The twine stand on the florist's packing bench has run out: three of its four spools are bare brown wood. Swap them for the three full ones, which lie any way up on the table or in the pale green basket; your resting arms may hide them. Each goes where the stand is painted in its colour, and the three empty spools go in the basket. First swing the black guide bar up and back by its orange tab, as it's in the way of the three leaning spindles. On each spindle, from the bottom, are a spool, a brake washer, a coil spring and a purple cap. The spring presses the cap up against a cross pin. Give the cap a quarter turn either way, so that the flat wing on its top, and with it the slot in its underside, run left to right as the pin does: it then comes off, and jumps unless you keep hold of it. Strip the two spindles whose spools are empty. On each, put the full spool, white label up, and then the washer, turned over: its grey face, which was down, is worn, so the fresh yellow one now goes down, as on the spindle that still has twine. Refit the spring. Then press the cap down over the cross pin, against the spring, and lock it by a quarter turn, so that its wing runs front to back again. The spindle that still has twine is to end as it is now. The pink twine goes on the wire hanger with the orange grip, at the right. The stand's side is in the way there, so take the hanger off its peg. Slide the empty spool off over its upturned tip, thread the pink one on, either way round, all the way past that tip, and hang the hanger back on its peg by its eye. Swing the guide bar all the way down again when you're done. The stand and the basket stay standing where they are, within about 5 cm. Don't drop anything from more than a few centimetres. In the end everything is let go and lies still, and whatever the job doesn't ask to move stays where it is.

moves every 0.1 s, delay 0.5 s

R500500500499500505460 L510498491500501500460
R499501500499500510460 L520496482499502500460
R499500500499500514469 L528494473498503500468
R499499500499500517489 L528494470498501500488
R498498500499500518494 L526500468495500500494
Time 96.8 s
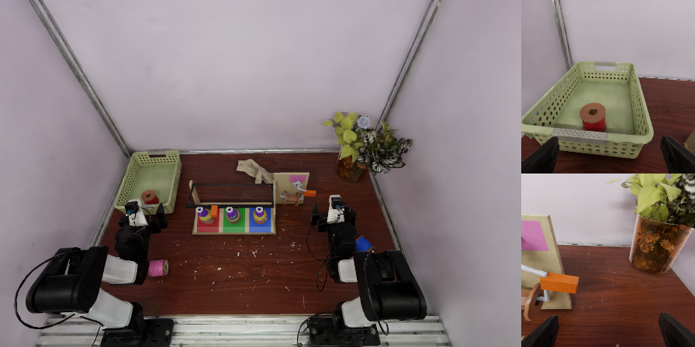C551 R558694371505517599600492496092 L397693368482514597598499518092

R498497500499500514500 L514511477493498500500
R497498501499500515500 L512514478491497500500
R497497501499500516500 L515515477490496501500
R497497502499500519500 L525512471490499501500
R498495502500500515500 L513509477493497501500
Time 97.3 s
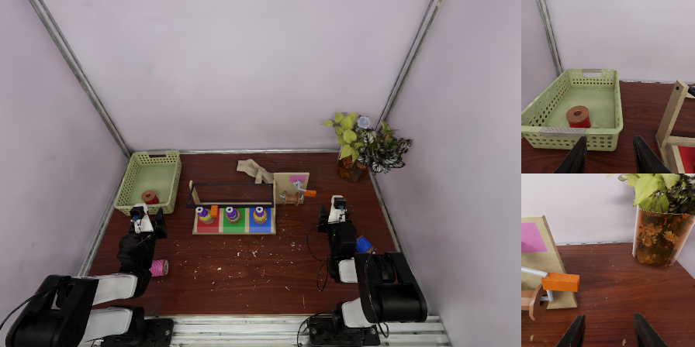C551 R558695370503519598600503496043 L408687361489509599599499511042

R498495503500500516500 L510514480491495502500
R497494503500500517500 L515515482490494503500
R497494503500500519500 L527508479492497503500
R498492504501500515500 L515499486496495501500
R498492504501500515500 L513494491498493500500
